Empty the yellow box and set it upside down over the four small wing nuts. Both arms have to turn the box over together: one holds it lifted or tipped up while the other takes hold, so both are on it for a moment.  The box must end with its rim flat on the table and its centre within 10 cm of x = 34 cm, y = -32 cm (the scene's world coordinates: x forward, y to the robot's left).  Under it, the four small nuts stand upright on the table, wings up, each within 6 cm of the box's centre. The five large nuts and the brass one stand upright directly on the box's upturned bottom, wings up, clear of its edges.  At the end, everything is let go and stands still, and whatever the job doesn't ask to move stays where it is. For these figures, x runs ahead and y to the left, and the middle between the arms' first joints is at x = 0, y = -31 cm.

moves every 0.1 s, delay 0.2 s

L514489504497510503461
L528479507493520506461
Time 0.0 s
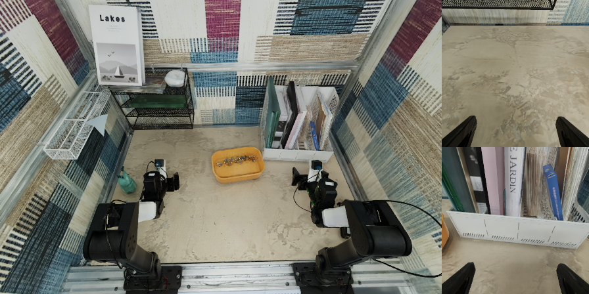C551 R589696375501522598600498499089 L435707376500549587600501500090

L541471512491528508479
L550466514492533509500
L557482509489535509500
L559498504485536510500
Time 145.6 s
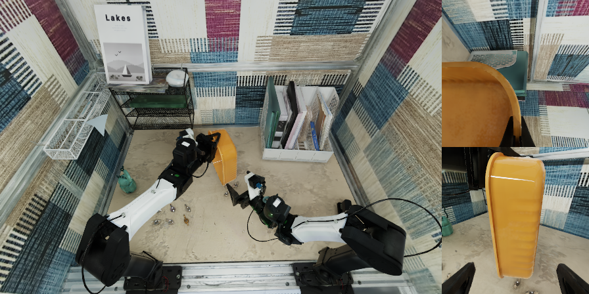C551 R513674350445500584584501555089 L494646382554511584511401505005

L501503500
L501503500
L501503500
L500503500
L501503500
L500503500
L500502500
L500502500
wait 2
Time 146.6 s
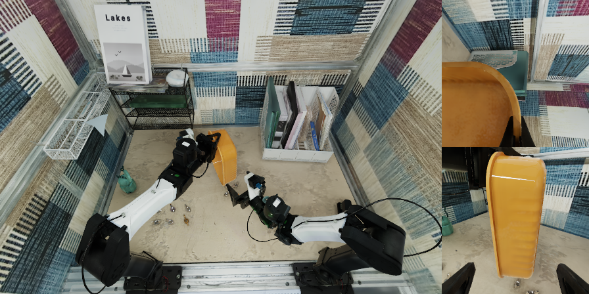C551 R513674350445500583583500555089 L494646382554511583512401506005

hold
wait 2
R494501507499503500500
R487501515499505500500
R483501520499505500500
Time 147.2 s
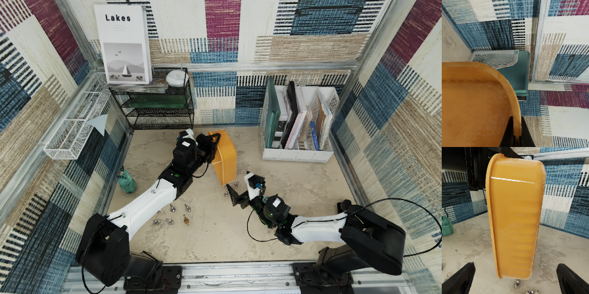C551 R512674350445500583583500555089 L494647382554512583512401506005

R485502520499504500500
R489501519499503500500
R491501520
R491502521
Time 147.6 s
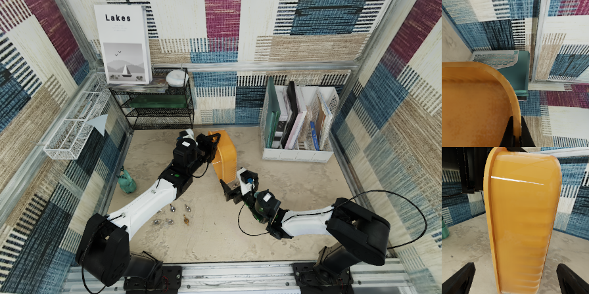C551 R506674356447501585585500553089 L494647382554512583512401506005

R491503522
R494504515
R497504508
R500503503
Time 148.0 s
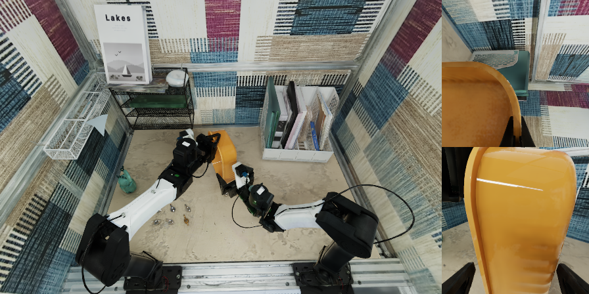C551 R503673362449500586586500551089 L494647382554512583512401506005

R500503502
R501503502
R501503502
R501502502
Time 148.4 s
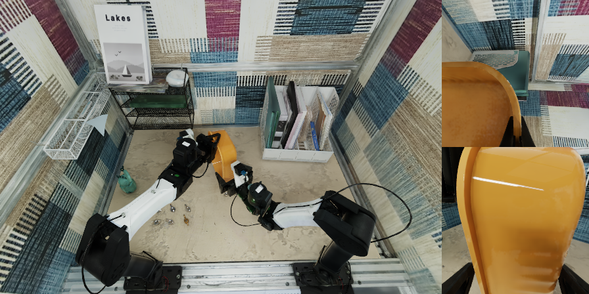C551 R503674362448501586586500552089 L494647382554512583512401506005

R500502501
hold
R499501500500500500492
R500500500500500500492
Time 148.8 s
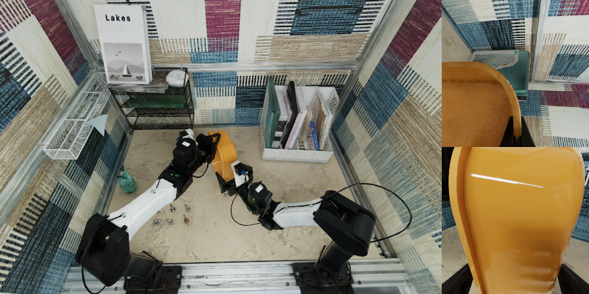C551 R503674363449501586586501551089 L494647382554512583512401506005

R500500500500500500484
R500499500500500500484
R499499499500500500484
R499498499500500500484
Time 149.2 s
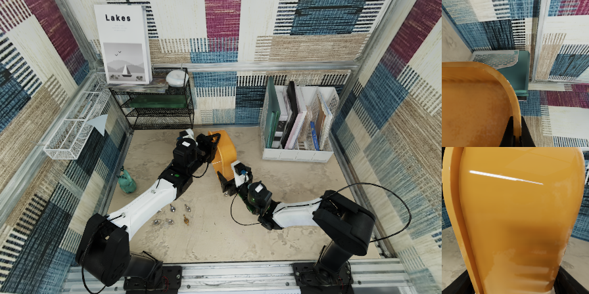C551 R504675364449502586586501551071 L494647382554512583512401506005

R499499499500500500492
R499499499500500500492
R499499500500500500492
R499498500
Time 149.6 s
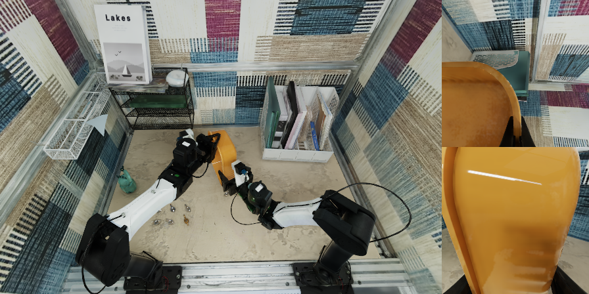C551 R503675364449502586586501551071 L494647382554512584512401506005

R499499499
hold
hold
L500499500501500499531
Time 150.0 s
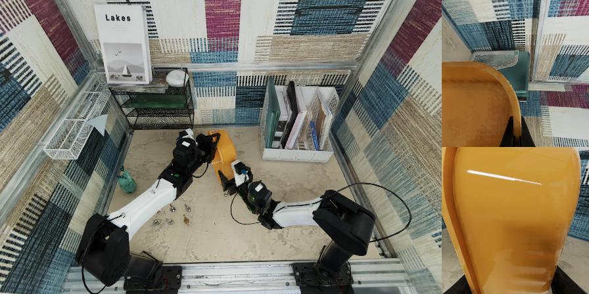C551 R503675364449502586586500551071 L494647382553512584512401506005

L500499500501500499531
R500498499 L494499491500500499521
R501495501 L489502482
R502494501 L479503468
R503497502 L471506459
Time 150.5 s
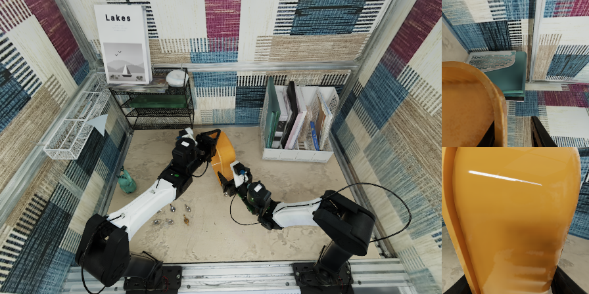C551 R502675363448503585586500552071 L493644381554509584511401504034

R503498502 L459509459493496495500
R504499502 L451513462489492489500
R503500501 L445518467485488484500
R502499501 L445529471480488482500
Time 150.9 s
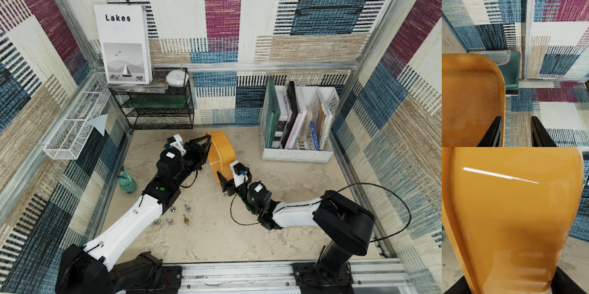C551 R502675363448502585585500552071 L484639369552504585506400501034

L464536484481492487500
L484539494483496493500
L500541501484501498500
L503542503486501501500
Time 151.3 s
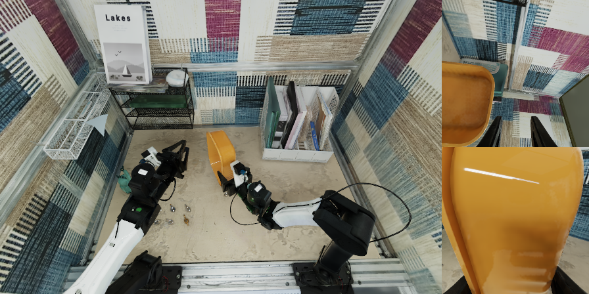C551 R503675363449503586586500551071 L466634360540499591486401505034

L503537502488501502500
L504534502489502502500
L502528502491501502500
L502517501495501502500
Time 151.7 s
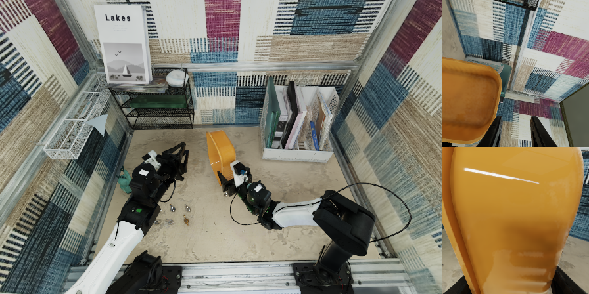C551 R503675363449503586586500551071 L466639360541504591485402511034

L501507499
hold
hold
hold
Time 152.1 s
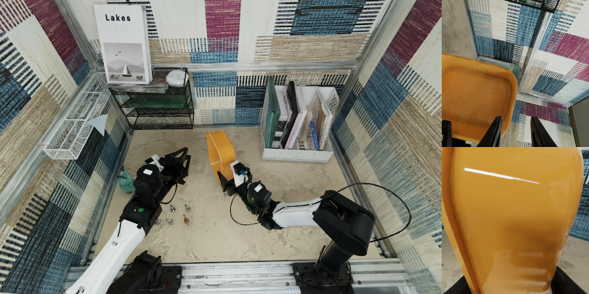C551 R503675363449503586586500551071 L467645360542511590487403518034

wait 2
R503500497504498492490 L494505497502507509500
R506501495508496483490 L489512494503514517500
R508503494511495475490 L484518491504520524500
R508507494512494469490 L489522487504525527500
R507513493512494466490 L495523484503529529500
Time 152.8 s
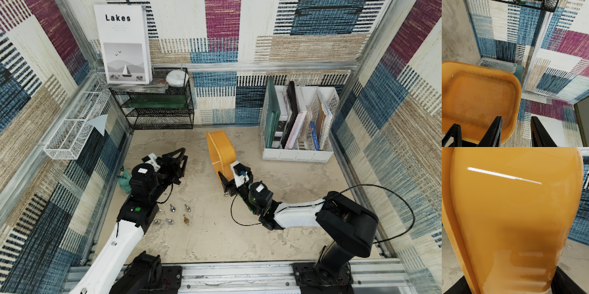C551 R504673362448502585585493552071 L463647361544513589495402517034

R507518492512494464490 L497522483504531529500
R507522493511494464490 L497518483505532529500
R508523493511494464490 L497514482506532529500
R508524493511493464490 L498515481507532529500
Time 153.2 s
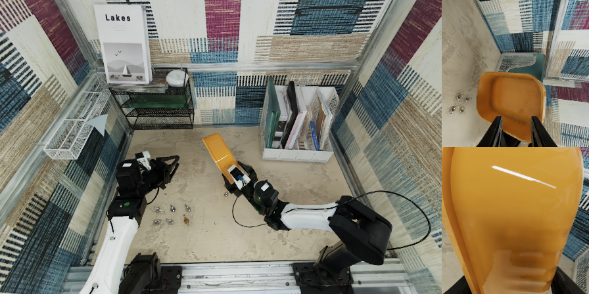C551 R506673360445506583577464553071 L457655358557527577525404515034

R509525493512493464490 L498518481506531529500
R508527493512493464490 L498521480505530529500
R508529493512493464490 L498522480505530529500
R509531493512494464490 L499522479505529529500
